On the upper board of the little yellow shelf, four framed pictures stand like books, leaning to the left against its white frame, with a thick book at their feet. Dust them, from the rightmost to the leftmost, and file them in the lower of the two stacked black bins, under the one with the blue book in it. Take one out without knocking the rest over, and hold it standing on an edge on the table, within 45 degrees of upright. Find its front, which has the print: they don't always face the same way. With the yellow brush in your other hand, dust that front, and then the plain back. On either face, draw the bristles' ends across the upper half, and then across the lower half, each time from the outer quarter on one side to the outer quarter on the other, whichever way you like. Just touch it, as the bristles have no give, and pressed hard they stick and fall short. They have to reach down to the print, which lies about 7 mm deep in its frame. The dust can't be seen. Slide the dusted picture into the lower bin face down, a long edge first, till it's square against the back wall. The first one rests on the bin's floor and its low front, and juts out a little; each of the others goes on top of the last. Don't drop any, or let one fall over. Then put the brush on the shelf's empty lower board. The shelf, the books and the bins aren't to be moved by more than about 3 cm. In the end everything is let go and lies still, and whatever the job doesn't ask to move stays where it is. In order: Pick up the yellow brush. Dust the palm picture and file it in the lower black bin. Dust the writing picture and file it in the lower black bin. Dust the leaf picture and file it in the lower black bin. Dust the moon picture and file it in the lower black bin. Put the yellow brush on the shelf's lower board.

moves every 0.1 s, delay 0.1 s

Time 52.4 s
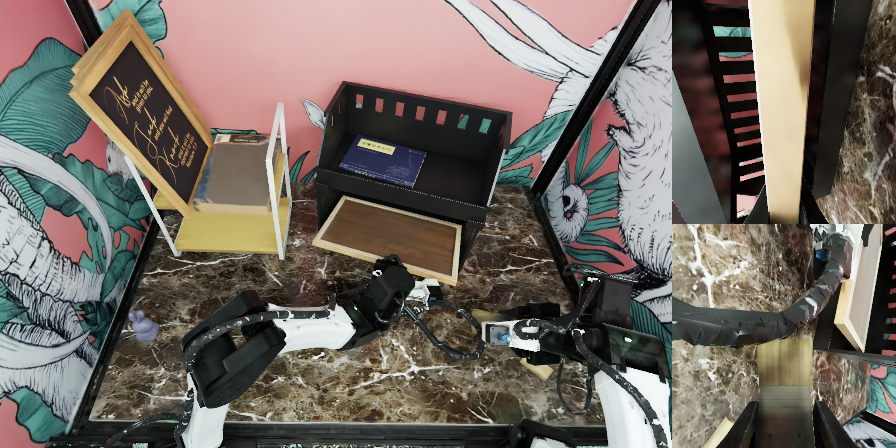C550 R583675340462576552503445583037 L536683382530533590489594469014

L520510544504503495490
L519508538504503495490
L518508535507503493490
L517509533509503492490
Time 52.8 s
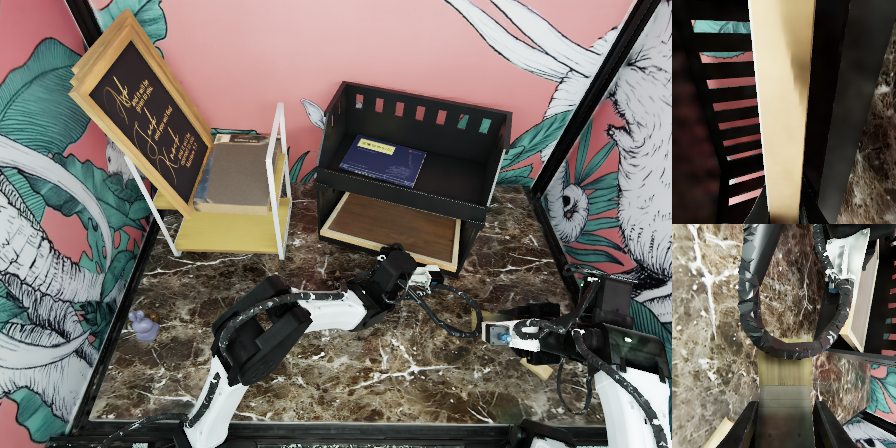C550 R583675340462576552503445583037 L539690394529533590488594469014

L513515526510503492490
L508522519510502493490
L502527509508502496490
L499529504506502498490
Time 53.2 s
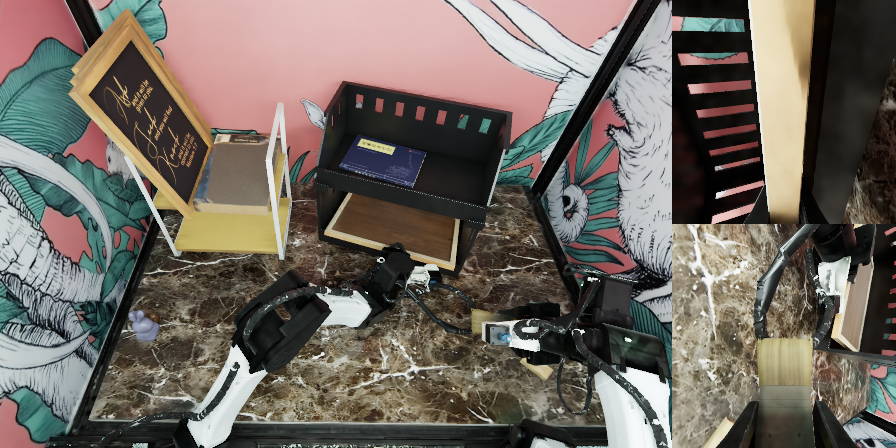C550 R583675340462576552503445583037 L541699400530530591490596472014

L497524501505502499490
L494530499499502503517
L493538497494503507517
L493527496495503506530
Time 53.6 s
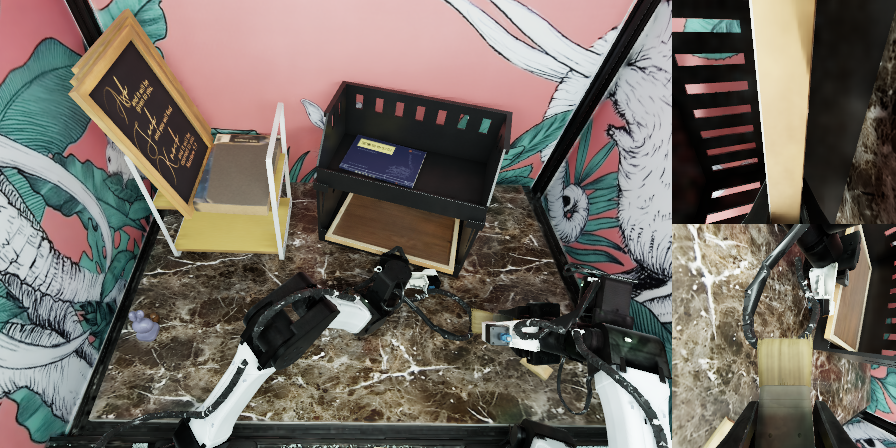C550 R583675340462576552503445583037 L542702400530525592491597477022

L493519495495502505517
L492514485496502503509
L491509476497502502500
L488507467497501501500
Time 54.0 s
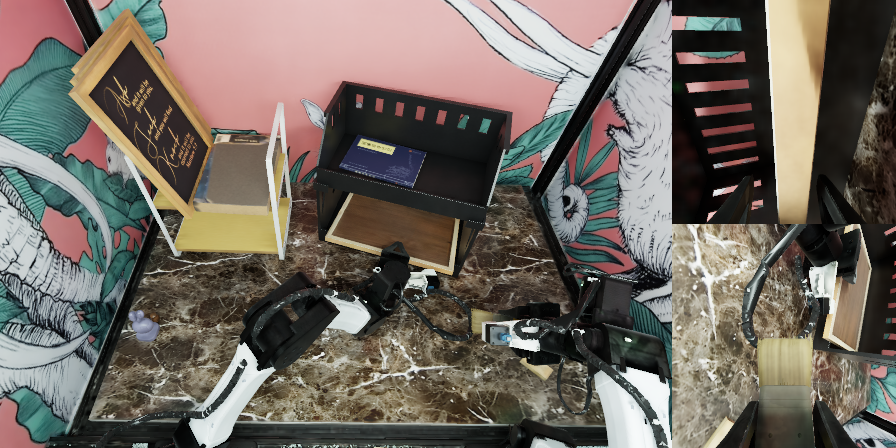C550 R583675340462576552503445583037 L540702400530525592491597477046

L489504463497502500500
L490503463496502500500
L489504467496501500500
L479500472495500497500
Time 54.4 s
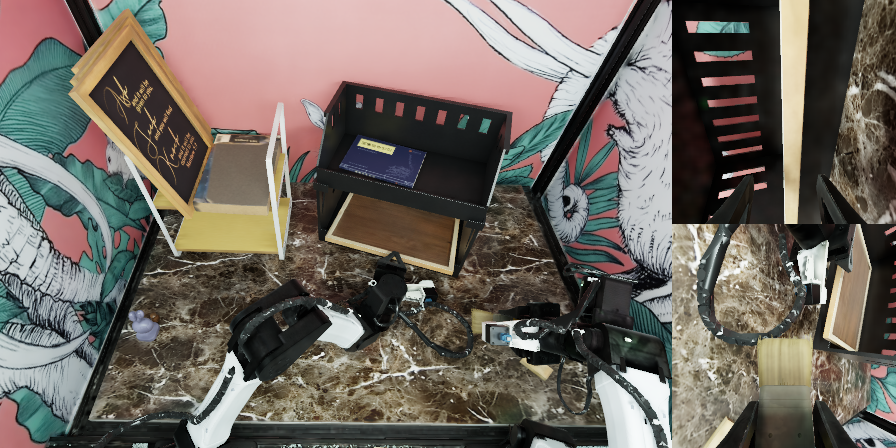C550 R583675340462577552503445583037 L537698390530524592491597478046

L471499474495500493500
L473503481494500494500
L472500484495500491500
L470500485494500489500
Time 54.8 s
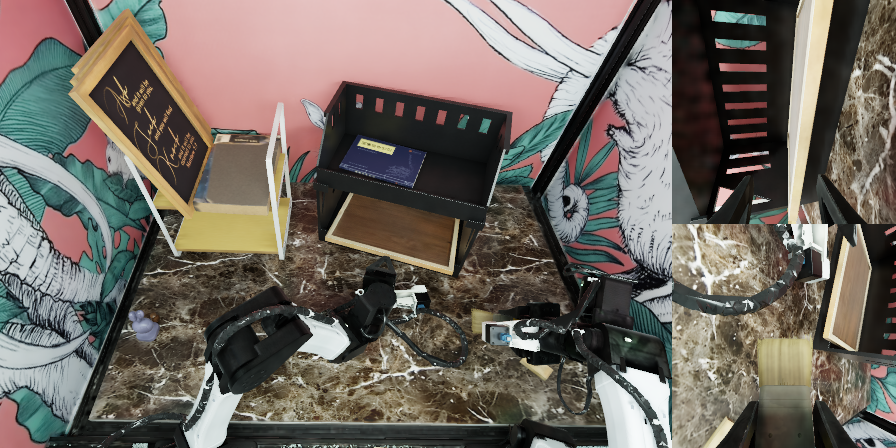C550 R583675340462577552503445583037 L531692383530522593499597477046

L465503484493500489500
L463499487493500486500
L462497488493500485500
L463499487493501485500
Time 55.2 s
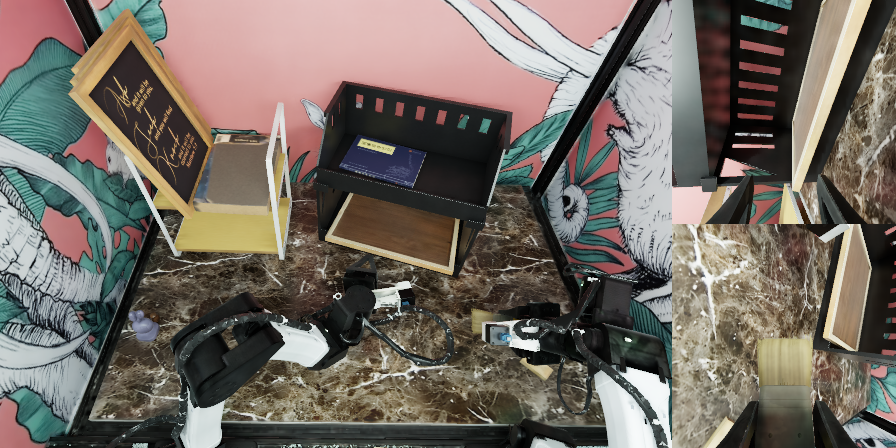C550 R583675340462577552503445583037 L520685379529518594514596477046

L464500487492502485500
L465500488492502484500
L466502488492502485500
L460500488492501483500
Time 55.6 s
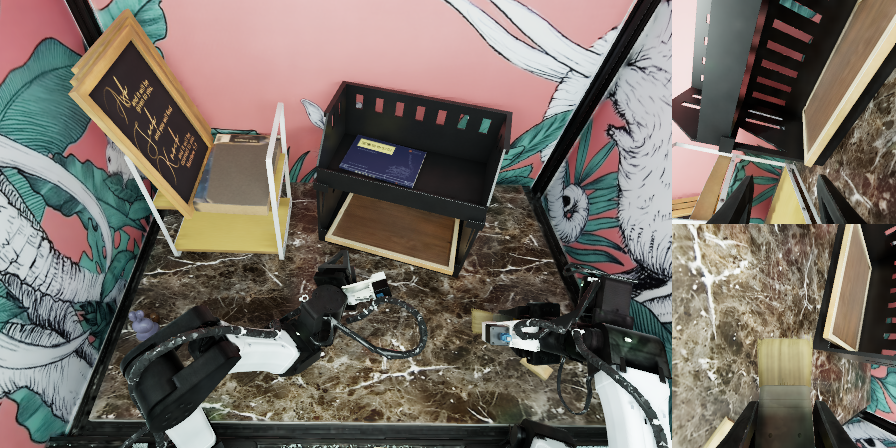C550 R583675340462577552503445583037 L507676376529513595533592478046

L454498487491500481500
L449496488490500479500
L449497490490500479500
L452503492488501480500
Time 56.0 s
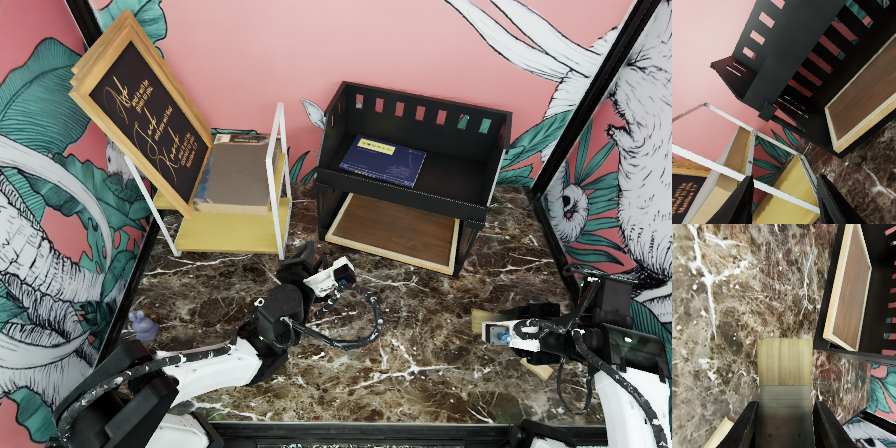C550 R583675340462577552503445583037 L489663374525502597557580484046

L455510495486501481500
L456514498485502482500
L458515500484503481500
L459517504483504481500
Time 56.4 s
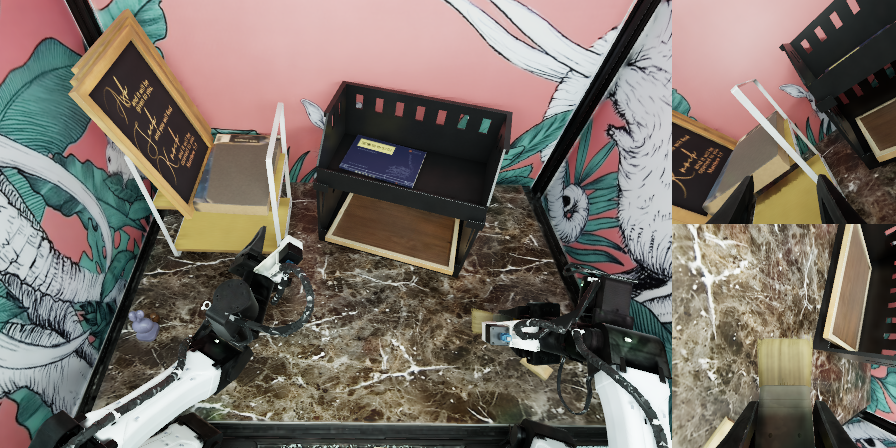C550 R583675340462577552503445583037 L469650373516492598578562492046

L462515507483505480500
L463509511485506478495
L464503513486506476495
L465500515487507474500
